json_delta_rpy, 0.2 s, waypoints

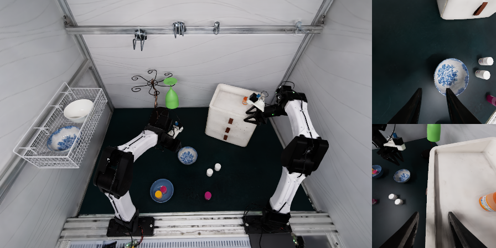R 446 -265 253, 32 70 -64, 91 -41 0, 52. L 366 108 105, 27 -41 -87, -58 -79 19, 43. Camera -130 65 879, 64 -1 -76, -2 -100 0

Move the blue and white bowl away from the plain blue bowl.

{"right": {"position": {"x": 0.1, "y": 0.0, "z": 0.2}, "rotation": {"roll": 0.2, "pitch": 0.0, "yaw": 0.0}, "grip": 0.58}, "left": {"position": {"x": 1.9, "y": -6.2, "z": -2.2}, "rotation": {"roll": -1.1, "pitch": -0.2, "yaw": -1.0}}}
